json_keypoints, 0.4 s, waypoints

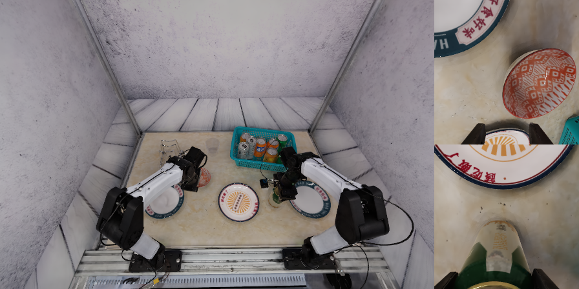R 250 -225 102, -1 17 -99, 100 2 -1, 66. L 298 164 114, 29 -6 -96, 93 -20 30, 39. Camera -139 55 875, 67 0 -75, -1 -100 -1
{"right": {"points": [251.3, -244.9, 220.4, 207.4, -225.8, 102.4, 293.0, -223.8, 101.9]}, "left": {"points": [263.3, 171.3, 228.9, 325.7, 157.9, 123.0, 270.4, 169.8, 105.5]}}

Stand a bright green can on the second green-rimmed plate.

{"right": {"points": [252.1, -244.8, 218.0, 196.1, -226.3, 100.4, 303.9, -223.6, 98.9]}, "left": {"points": [263.2, 171.3, 228.8, 325.8, 157.8, 123.1, 270.2, 169.8, 105.4]}}
